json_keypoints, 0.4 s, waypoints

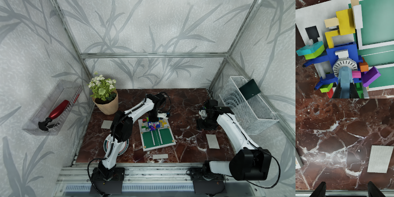R 243 -305 153, 13 0 -99, 0 -100 0, 59. L 334 11 100, 1 -8 -100, -100 0 -1, 10. Camera -125 54 902, 64 0 -77, 0 -100 -1
{"right": {"points": [227.5, -304.6, 271.5, 243.6, -265.3, 152.5, 243.3, -344.6, 152.7]}, "left": {"points": [333.2, 20.1, 219.4, 319.0, 11.1, 99.6, 349.3, 11.0, 99.9]}}

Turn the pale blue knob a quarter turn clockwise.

{"right": {"points": [227.5, -304.5, 271.6, 243.6, -265.1, 152.5, 243.3, -344.9, 152.8]}, "left": {"points": [333.3, 18.8, 217.5, 312.1, 9.8, 97.8, 355.2, 10.0, 97.9]}}
